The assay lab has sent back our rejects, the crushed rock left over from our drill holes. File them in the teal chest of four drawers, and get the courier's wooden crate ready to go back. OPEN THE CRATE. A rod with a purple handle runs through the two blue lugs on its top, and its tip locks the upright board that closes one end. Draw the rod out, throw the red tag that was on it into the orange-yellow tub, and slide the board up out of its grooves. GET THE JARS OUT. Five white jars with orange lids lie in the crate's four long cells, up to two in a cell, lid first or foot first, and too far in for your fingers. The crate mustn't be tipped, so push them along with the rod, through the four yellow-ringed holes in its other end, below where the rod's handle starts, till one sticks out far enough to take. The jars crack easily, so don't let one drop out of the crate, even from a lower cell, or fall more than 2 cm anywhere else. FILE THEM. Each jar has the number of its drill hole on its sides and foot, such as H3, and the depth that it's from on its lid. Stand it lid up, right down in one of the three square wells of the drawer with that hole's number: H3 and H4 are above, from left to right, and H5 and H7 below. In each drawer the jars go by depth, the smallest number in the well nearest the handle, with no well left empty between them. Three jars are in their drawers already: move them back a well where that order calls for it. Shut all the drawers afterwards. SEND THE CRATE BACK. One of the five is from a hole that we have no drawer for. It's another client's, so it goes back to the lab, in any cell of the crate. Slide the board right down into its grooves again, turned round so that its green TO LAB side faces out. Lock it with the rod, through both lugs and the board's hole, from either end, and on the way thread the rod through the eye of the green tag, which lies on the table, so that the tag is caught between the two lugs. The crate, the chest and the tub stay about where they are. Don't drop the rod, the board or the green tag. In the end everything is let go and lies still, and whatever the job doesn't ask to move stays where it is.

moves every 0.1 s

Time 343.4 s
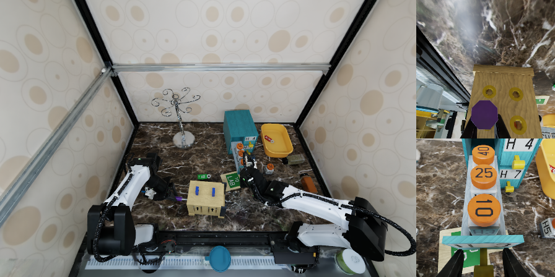C550 R549691355491560580599502510042 L467694322554583486508512599017

R484498540501493502500
R485493534502494503500
R484488539503494503500
R485489542502495503500
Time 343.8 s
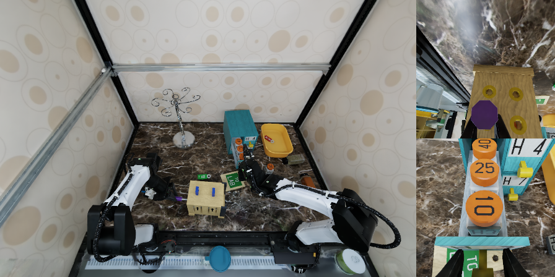C550 R548693365490561579599501511042 L467694322554583486508512599017

R486491538502495502500
R487492541502496502500
R489493542501495501500
R489494537501496501500
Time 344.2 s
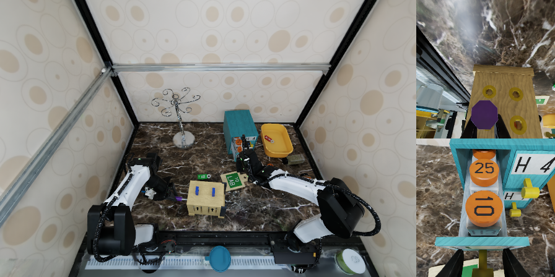C550 R547692376491561579599501511042 L467694322554583486508512599017

R490495540501496501500
R490497542501496501500
R491496538501496501500
R492497537501496501500
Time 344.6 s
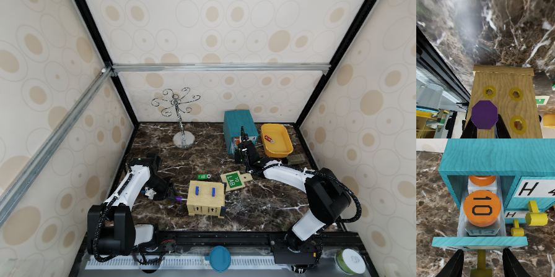C550 R546693386491561579599501510042 L467694322554583486508512599017

R492497532500496500500
R492498534500496500500
R493498527500496501500
R494499522499496501500
